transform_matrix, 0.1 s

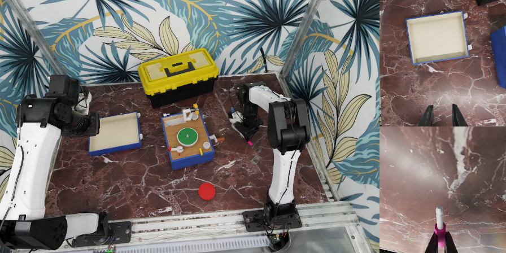R 327 -284 42, -27 -7 -96, 50 -86 -8, 10. L 271 284 284, 40 -1 -91, 0 -100 1, 24. Camera -139 -7 882, 55 -3 -84, -8 -100 -1
right matrix: 0.822 0.498 -0.274 0.327 0.500 -0.863 -0.068 -0.284 -0.270 -0.082 -0.959 0.042; gripper: 0.010
left matrix: 0.915 0.002 0.404 0.271 0.006 -1.000 -0.008 0.284 0.404 0.010 -0.915 0.284; gripper: 0.024

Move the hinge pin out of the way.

right matrix: 0.834 0.481 -0.268 0.332 0.488 -0.872 -0.046 -0.282 -0.256 -0.092 -0.962 0.036; gripper: 0.000
left matrix: 0.882 0.000 0.470 0.274 -0.001 -1.000 0.002 0.286 0.470 -0.003 -0.882 0.300
